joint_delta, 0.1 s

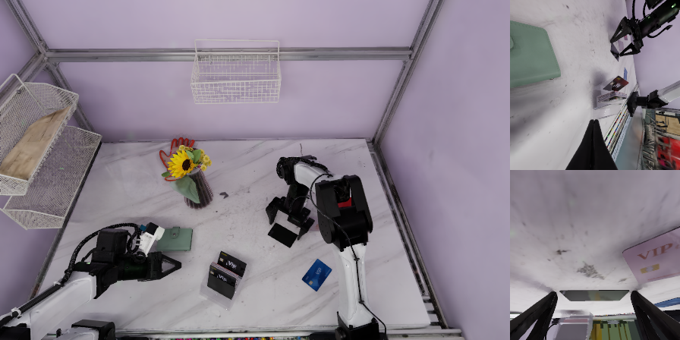R joints 14 129 95 -70 -15 47, 342 -170 14, -30 20 -93, -56 -83 1, 95. L joints -5 63 19 -15 49 -16, 198 150 80, 25 -79 -55, -21 -60 77, 0. Camera -115 -65 882, 63 -1 -78, -2 -100 0

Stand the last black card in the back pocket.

R502500498506506504484
